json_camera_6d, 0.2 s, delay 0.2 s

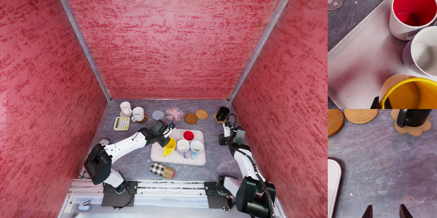R 402 190 906, 2 -7 100, 100 1 -2, 32. L 19 198 870, 43 27 86, 63 60 -50, 9. Camera 928, 0 -64 -76
{"right": {"position": [0.402, 0.190, 0.906], "rotation": [0.006, -0.998, -0.069, 1.000, 0.007, -0.016], "gripper": 0.032}, "left": {"position": [0.019, 0.198, 0.870], "rotation": [0.647, -0.757, -0.089, 0.628, 0.595, -0.501], "gripper": 0.009}}

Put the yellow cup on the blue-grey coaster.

{"right": {"position": [0.402, 0.190, 0.906], "rotation": [0.006, -0.998, -0.068, 1.000, 0.007, -0.015], "gripper": 0.031}, "left": {"position": [0.021, 0.200, 0.871], "rotation": [0.649, -0.756, -0.087, 0.624, 0.594, -0.507], "gripper": 0.000}}
